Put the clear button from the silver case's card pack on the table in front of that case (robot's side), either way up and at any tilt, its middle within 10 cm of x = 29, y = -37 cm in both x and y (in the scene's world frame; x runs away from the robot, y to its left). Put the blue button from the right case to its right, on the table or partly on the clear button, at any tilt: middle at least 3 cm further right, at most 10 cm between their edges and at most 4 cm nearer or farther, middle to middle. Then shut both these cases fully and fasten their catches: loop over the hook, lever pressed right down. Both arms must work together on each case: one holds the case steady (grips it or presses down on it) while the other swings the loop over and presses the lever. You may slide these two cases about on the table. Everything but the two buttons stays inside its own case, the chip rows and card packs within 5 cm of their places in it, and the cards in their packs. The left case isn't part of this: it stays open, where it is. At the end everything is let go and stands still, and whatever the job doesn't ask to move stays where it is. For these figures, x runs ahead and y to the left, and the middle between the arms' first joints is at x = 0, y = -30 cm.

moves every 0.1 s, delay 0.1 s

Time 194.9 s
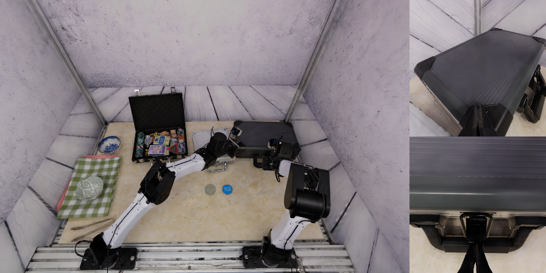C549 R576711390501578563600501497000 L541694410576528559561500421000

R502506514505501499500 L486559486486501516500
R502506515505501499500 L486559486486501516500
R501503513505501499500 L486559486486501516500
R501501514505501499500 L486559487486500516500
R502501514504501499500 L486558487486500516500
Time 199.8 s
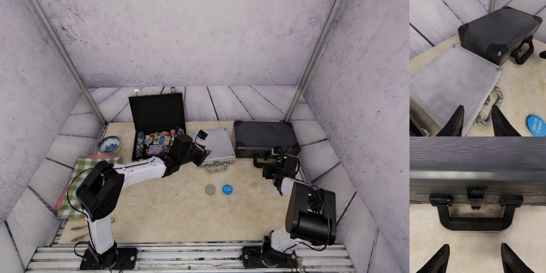C549 R576704380502566575600500497059 L495680388564547561570498428031

L463483484502498500510
L459488479500498501505
L467487483
L472487484501500500510
L475491484501501501510
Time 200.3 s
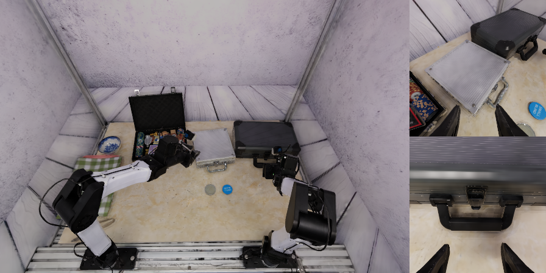C549 R576704380502566575600500497059 L484676385561546564573498431044

L475496483500501502506
L477494485
L481493487500501501500
L484494487
L486495488
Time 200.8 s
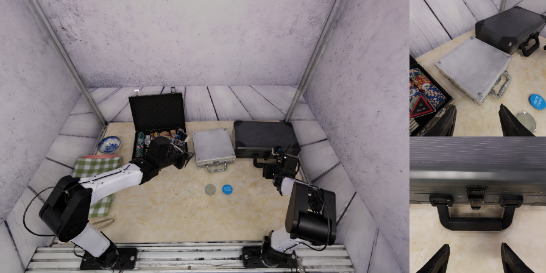C549 R576704380502566575600500497059 L477675382560548564574499432050

L486497487
L486496488500501501500
L486496488
L489495489
L491496490
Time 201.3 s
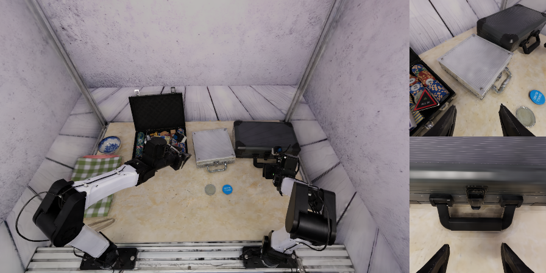C549 R576704380502566575600500497059 L473675380559549564574499433050

L493497491
L494497492
L494497492
L496496494
L498497496
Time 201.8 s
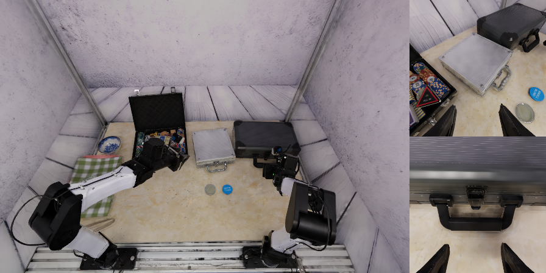C549 R576704380502566575600500497059 L472675379559549564574499432050

hold
hold
hold
hold
hold
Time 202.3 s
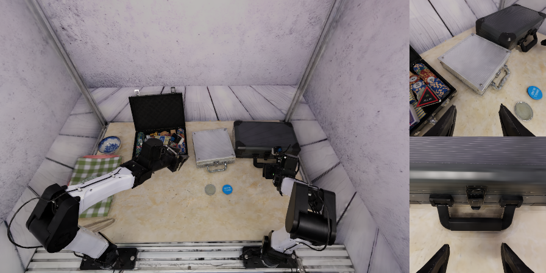C549 R576704380502566575600500497059 L472674378560549563573499432050

hold
hold
hold
hold
hold
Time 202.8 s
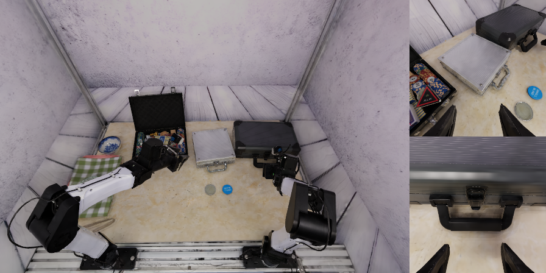C549 R576704380502566575600500497059 L472674378560549563573499432050

hold
hold
hold
hold
hold
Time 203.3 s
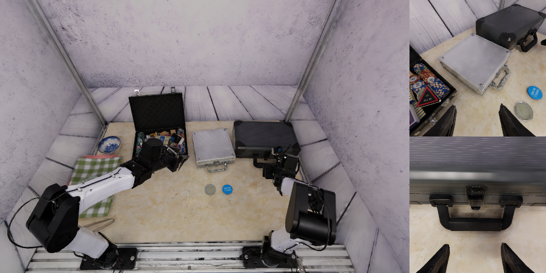C549 R576704380502566575600500497059 L472674378560549563573499432050

done
